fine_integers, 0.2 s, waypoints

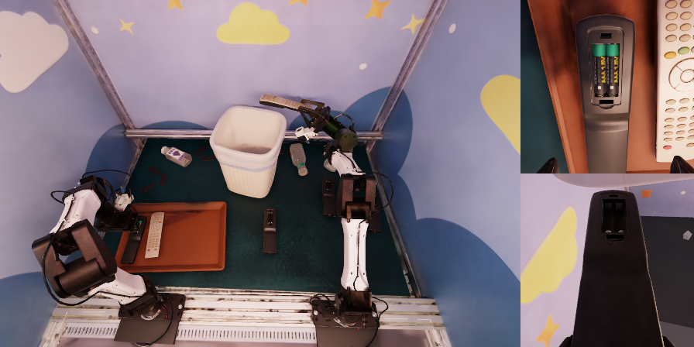R 577 -174 374, 30 83 48, -95 24 18, 48. L 228 444 102, 7 0 -100, 2 -100 0, 67. Camera -123 -55 895, 61 3 -79, 4 -100 -1
57697,-17374,37364,-5667,10150,12858,4795,22787,44370,10172,31360,382,1161,6669

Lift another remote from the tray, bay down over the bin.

56630,-19348,37807,-3533,10590,14017,336,22792,44357,10172,31352,351,1175,6568
